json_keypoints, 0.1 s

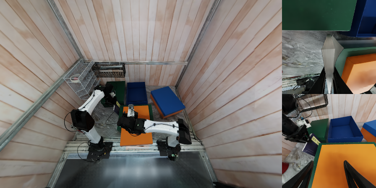R 211 43 240, 87 23 -44, 15 -97 -21, 75. L 329 203 171, 4 -20 -98, 8 -98 20, 13. Camera -118 -50 874, 64 -1 -77, -1 -100 0
{"right": {"points": [106.6, 16.0, 292.9, 204.0, 89.2, 250.2, 218.1, -3.1, 230.6]}, "left": {"points": [323.9, 226.7, 288.7, 330.4, 186.7, 174.6, 327.9, 218.4, 167.9]}}

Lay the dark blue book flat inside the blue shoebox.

{"right": {"points": [100.7, -22.3, 280.6, 194.4, 52.0, 229.0, 205.2, -46.6, 206.6]}, "left": {"points": [307.3, 231.3, 318.3, 321.2, 200.2, 202.8, 319.8, 219.8, 199.1]}}
